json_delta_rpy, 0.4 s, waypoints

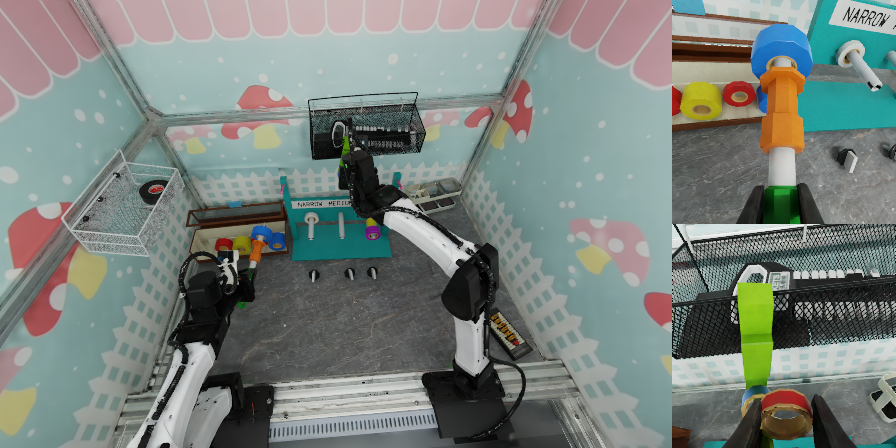R 532 -58 354, 96 -3 -28, -5 -100 -8, 32. L 302 269 172, 86 -26 -44, -19 -96 20, 21. Camera -96 34 852, 64 -3 -77, -7 -100 -1

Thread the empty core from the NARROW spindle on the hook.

{"right": {"position": {"x": 1.9, "y": -2.1, "z": 28.0}, "rotation": {"roll": 1.9, "pitch": -3.2, "yaw": -0.8}, "grip": 0.24}, "left": {"position": {"x": -0.4, "y": 0.4, "z": -0.4}, "rotation": {"roll": 0.2, "pitch": 0.1, "yaw": 0.5}, "grip": 0.00}}
